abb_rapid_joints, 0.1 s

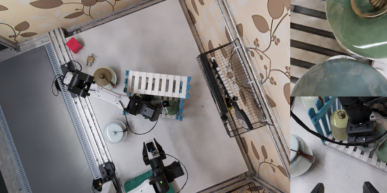R joints 3 91 77 -71 -51 -83, 288 -161 213, 3 79 -62, 100 -4 0, 45. L joints -44 119 91 -40 -15 -28, 379 0 81, 45 -8 -89, -22 -97 -3, 79. Camera 326 3 1296, 2 5 -100, 93 -36 0
T_ROB_R: MoveAbsJ [2.8,90.9,77.4,-71.0,-51.3,-82.6], vmax, fine, tool0;
T_ROB_R: g_MoveTo 45.0;
T_ROB_L: MoveAbsJ [-43.7,118.8,91.4,-40.2,-14.8,-28.0], vmax, fine, tool0;
T_ROB_L: g_MoveTo 79.2;

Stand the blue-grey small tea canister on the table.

T_ROB_R: g_MoveTo 44.9;
T_ROB_L: MoveAbsJ [-44.9,116.6,94.5,-44.0,-15.7,-29.4], vmax, fine, tool0;
T_ROB_L: g_MoveTo 38.4;
